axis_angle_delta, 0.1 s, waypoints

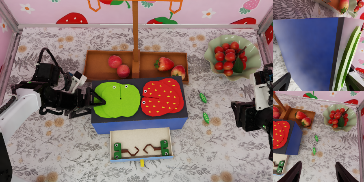R 252 -303 267, 70 12 -71, 18 -98 1, 62. L 301 149 116, 6 -78 -62, 4 -62 79, 96. Camera 5 -6 867, 43 1 -90, 0 -100 -1

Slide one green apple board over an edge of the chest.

right position: 0.0 0.1 -0.1; rotation: -0.21 -0.70 0.68 0.6; gripper: 6.3
left position: -0.4 1.4 -0.3; rotation: -0.26 0.96 0.14 0.3; gripper: 9.5
